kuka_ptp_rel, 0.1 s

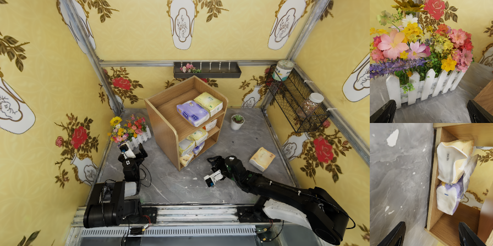R joints 43 63 20 7 0 -91, 234 -88 91, 59 56 -58, 40 41 82, 66. L joints 3 75 4 62 -11 -13, 323 359 125, 95 26 -15, 29 -94 20, 89. Camera -128 58 902, 63 0 -77, -1 -100 -1

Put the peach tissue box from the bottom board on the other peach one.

R: PTP_REL {A1 0.57, A2 1.87, A3 0.22, A4 1.92, A5 0.07, A6 0.09}
R: GRIP(66.0)
